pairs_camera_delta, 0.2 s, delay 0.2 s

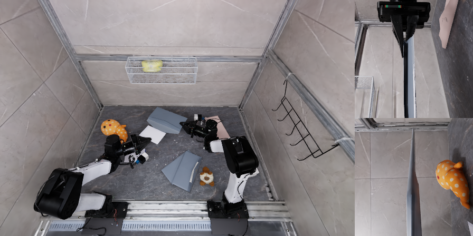R 27 36 899, -89 -35 30, -1 67 74, 5. L -154 120 818, 88 -28 38, -7 73 68, 1. Camera 894, 1 -65 -76

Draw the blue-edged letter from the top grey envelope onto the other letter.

R: position x=+0 y=+0 z=+0 grip=-5 | L: position x=-13 y=+12 z=+4 rotation rx=-4.1 ry=-2.8 rz=-2.1 grip=-1
